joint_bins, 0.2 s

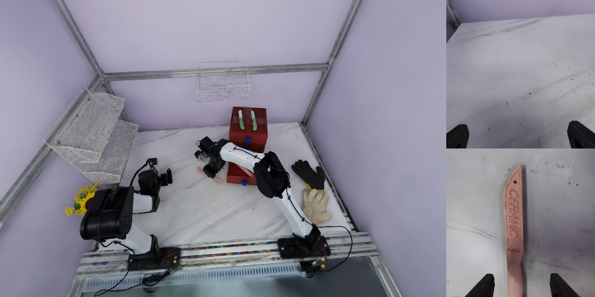R joints 43 137 117 -56 -3 -8, 373 59 41, 14 20 -97, 78 -62 -2, 50. L joints 4 92 20 46 -2 4, 380 326 73, 90 8 -43, 5 -100 -7, 89. Camera -126 19 847, 63 -3 -78, -7 -100 -2

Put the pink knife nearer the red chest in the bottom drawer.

128 133 129 132 128 128 143 128 128 128 128 128 128 255
